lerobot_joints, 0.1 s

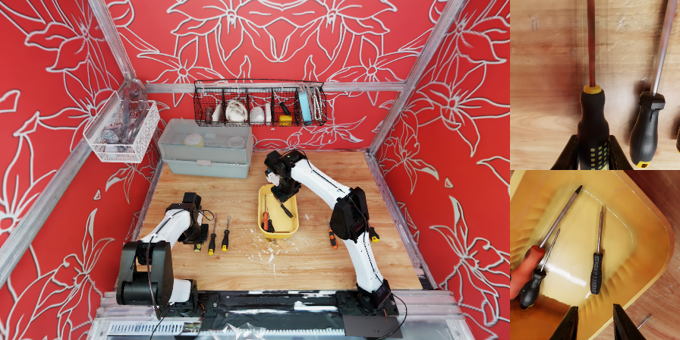R joints 38 130 124 -81 3 1, 369 -48 107, 8 -3 -100, 59 -81 7, 30. L joints 0 79 44 -51 0 -2, 217 304 37, 4 0 -100, 0 -100 0, 27. Camera -142 77 892, 65 0 -76, -1 -100 0
{"right_j1.pos": 38.3, "right_j2.pos": 130.2, "right_j3.pos": 123.6, "right_j4.pos": -81.0, "right_j5.pos": 3.4, "right_j6.pos": 0.6, "right_grip.pos": 32, "left_j1.pos": -0.2, "left_j2.pos": 79.2, "left_j3.pos": 43.5, "left_j4.pos": -51.1, "left_j5.pos": 0.3, "left_j6.pos": -1.6, "left_grip.pos": 28}

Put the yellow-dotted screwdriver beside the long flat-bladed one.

{"right_j1.pos": 38.8, "right_j2.pos": 132.1, "right_j3.pos": 122.7, "right_j4.pos": -80.0, "right_j5.pos": 4.0, "right_j6.pos": 0.1, "right_grip.pos": 33, "left_j1.pos": 0.7, "left_j2.pos": 79.3, "left_j3.pos": 41.0, "left_j4.pos": -49.1, "left_j5.pos": 0.5, "left_j6.pos": 0.2, "left_grip.pos": 0}
